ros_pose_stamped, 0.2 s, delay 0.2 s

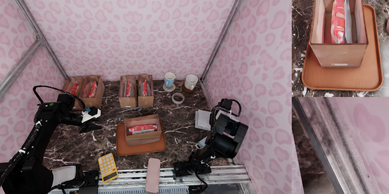R 236 -545 62, 19 -44 -88, -44 -84 32, 0. L 208 170 232, 4 -78 -62, -100 -5 0, 39. Camera -137 -26 881, 61 -7 -79, -10 -100 1
right_pose: {position: {x: 0.2365, y: -0.5445, z: 0.0622}, orientation: {x: 0.948, y: -0.205, z: 0.141, w: 0.199}}
right_gripper: {position: 0.0000}
left_pose: {position: {x: 0.2081, y: 0.1697, z: 0.2321}, orientation: {x: 0.652, y: -0.621, z: 0.314, w: 0.301}}
left_gripper: {position: 0.0395}

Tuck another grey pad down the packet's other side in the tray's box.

right_pose: {position: {x: 0.2365, y: -0.5374, z: 0.0495}, orientation: {x: 0.954, y: -0.192, z: 0.139, w: 0.186}}
left_pose: {position: {x: 0.2081, y: 0.1697, z: 0.2322}, orientation: {x: 0.652, y: -0.621, z: 0.315, w: 0.302}}
left_gripper: {position: 0.0405}
